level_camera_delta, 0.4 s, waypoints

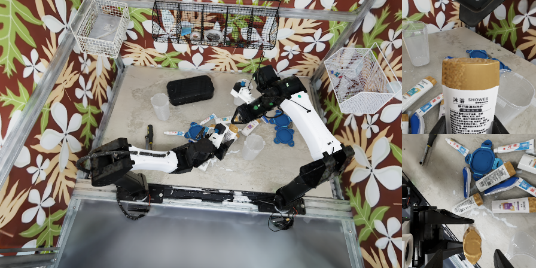R 151 681 423, -54 84 3, 71 43 55, 49. L 124 767 387, 74 25 62, 66 -14 -73, 40. Camera 944, 1 88 47, 100 -2 0

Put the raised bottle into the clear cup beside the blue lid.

R500500500500500500499 L501491499502502496496
